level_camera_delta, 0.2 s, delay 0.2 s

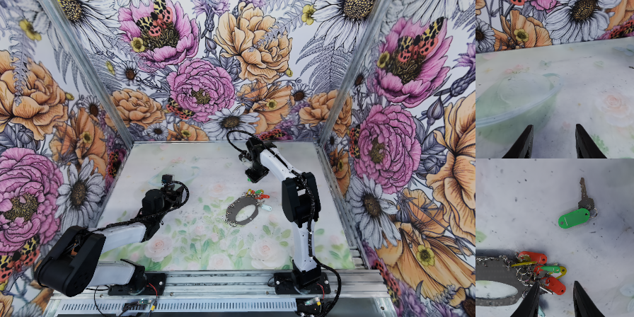R 81 794 550, -6 99 16, 75 -6 65, 33. L -272 772 487, 21 35 91, 97 0 -23, 40. Camera 885, 0 76 65, 100 0 0

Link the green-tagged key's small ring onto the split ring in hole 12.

R514502516501473501501 L553503475492510502499
